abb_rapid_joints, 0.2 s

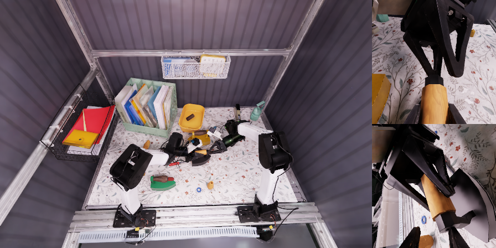R joints 12 114 79 -65 -60 -44, 297 -94 116, -27 84 -48, 62 -23 -75, 29. L joints -33 107 49 25 45 24, 301 -40 100, 11 -92 -37, -99 -12 3, 28. Camera -118 57 883, 63 -2 -78, -4 -100 0
T_ROB_R: MoveAbsJ [11.9,113.8,78.5,-65.3,-60.1,-44.1], vmax, fine, tool0;
T_ROB_R: g_MoveTo 29.3;
T_ROB_L: MoveAbsJ [-33.2,106.6,49.2,25.1,44.9,23.7], vmax, fine, tool0;
T_ROB_L: g_MoveTo 27.9;

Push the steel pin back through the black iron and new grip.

T_ROB_R: MoveAbsJ [11.5,114.1,78.9,-66.6,-60.3,-45.9], vmax, fine, tool0;
T_ROB_R: g_MoveTo 30.0;
T_ROB_L: MoveAbsJ [-33.3,106.3,49.2,26.1,44.7,23.8], vmax, fine, tool0;
T_ROB_L: g_MoveTo 17.2;
